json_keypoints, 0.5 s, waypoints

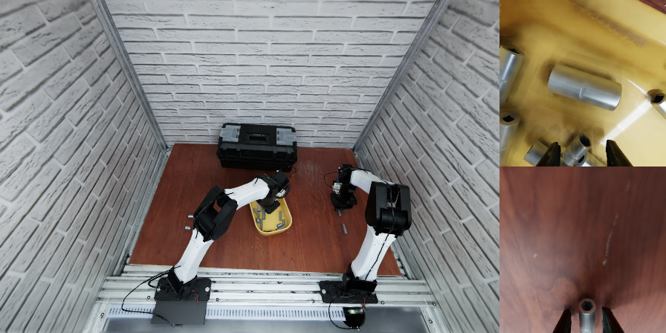R 340 -367 17, -10 -9 -99, 0 -100 9, 24. L 340 -19 32, 17 -6 -98, -76 -65 -9, 38. Camera -113 66 891, 63 0 -78, 1 -100 1
{"right": {"points": [352.5, -356.3, 135.7, 339.9, -345.2, 14.9, 340.1, -389.2, 18.9]}, "left": {"points": [319.4, -11.4, 150.1, 317.8, -37.9, 29.5, 362.0, -0.1, 34.8]}}

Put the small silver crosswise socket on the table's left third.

{"right": {"points": [352.5, -356.3, 135.7, 339.9, -345.2, 14.9, 340.1, -389.3, 18.9]}, "left": {"points": [319.1, -8.7, 137.0, 317.2, -34.9, 16.4, 360.9, 2.8, 21.4]}}
